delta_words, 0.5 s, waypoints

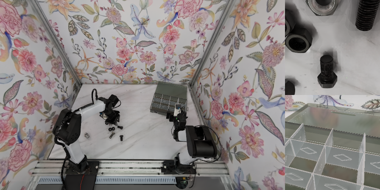R 253 794 504, 7 30 95, 100 -4 -6, 95. L -189 829 418, 24 97 -8, 34 0 94, 29. Camera 899, 0 77 64, 100 0 0

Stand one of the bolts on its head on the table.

R right 0 tipaway 0 L right 5 down 49 near 3 tipaway 0 close 1
